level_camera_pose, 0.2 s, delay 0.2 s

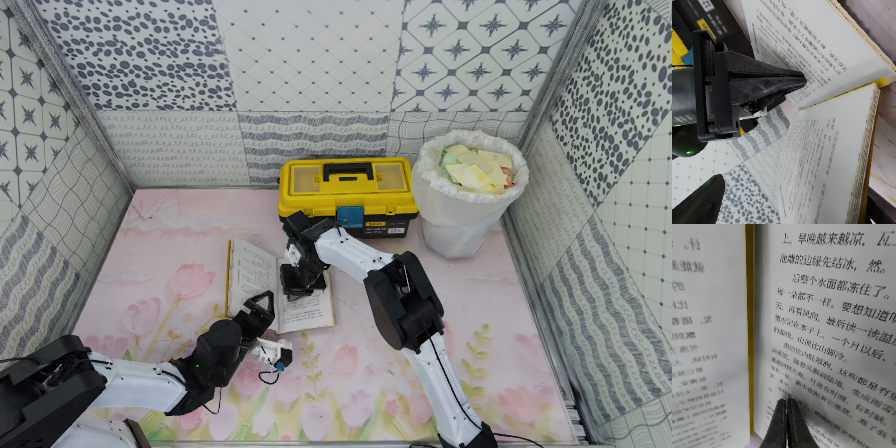R -108 859 471, -40 91 -10, 88 42 22, 0. L -168 791 407, 26 35 90, -53 83 -16, 83. Camera 884, 0 78 63, 100 0 0
R473715368460591490588542522000 L458698352526535590447583484083

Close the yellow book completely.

R475718366464593487590538521000 L457700351526538589444581482083
